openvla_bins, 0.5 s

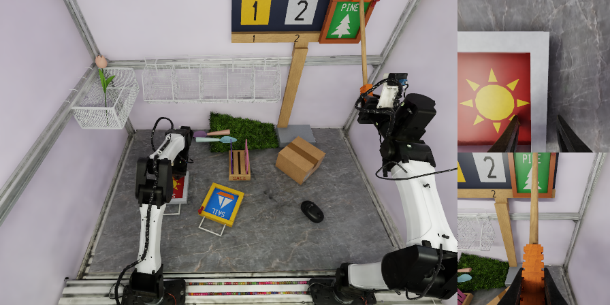R 421 -167 691, -1 -72 70, 100 -1 1, 21. L -230 94 1028, -26 61 75, -3 -78 63, 43. Camera 877, 0 -63 -77

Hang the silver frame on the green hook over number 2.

128 128 128 128 127 127 0 128 129 127 127 128 128 0
